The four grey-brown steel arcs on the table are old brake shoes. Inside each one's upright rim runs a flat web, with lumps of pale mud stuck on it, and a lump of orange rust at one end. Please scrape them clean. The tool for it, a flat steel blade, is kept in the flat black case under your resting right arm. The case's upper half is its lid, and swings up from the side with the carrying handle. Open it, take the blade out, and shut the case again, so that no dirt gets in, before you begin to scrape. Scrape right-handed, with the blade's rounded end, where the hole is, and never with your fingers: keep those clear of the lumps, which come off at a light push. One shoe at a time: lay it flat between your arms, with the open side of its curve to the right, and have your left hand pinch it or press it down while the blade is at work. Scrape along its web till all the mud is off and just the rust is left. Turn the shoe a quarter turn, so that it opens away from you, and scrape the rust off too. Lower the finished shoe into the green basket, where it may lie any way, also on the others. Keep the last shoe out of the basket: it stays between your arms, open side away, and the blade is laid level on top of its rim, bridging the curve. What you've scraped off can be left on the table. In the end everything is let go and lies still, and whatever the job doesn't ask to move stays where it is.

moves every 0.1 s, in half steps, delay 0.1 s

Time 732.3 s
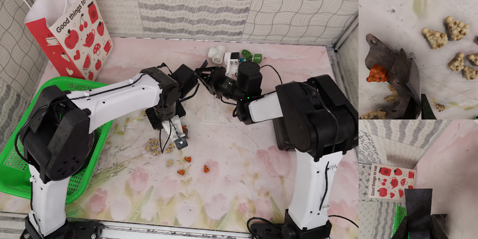C563 R507657370425521563532595506026 L481672332496599514411503454007

L494512499
L494512499
L494512499
L494512499
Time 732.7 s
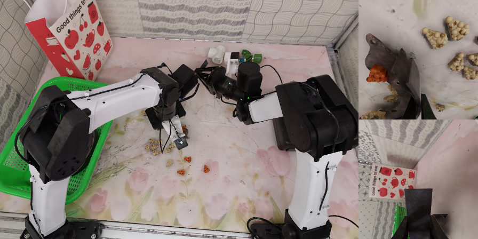C563 R507656370425521563532595506026 L481672332496599514411503454007

L496512498
R557488509499544506490 L496512498
R614474517497588510490 L494512499
R645470509493608513490 L494512499
R653456508497612512490 L494512499
R647458500499608512490 L496512498
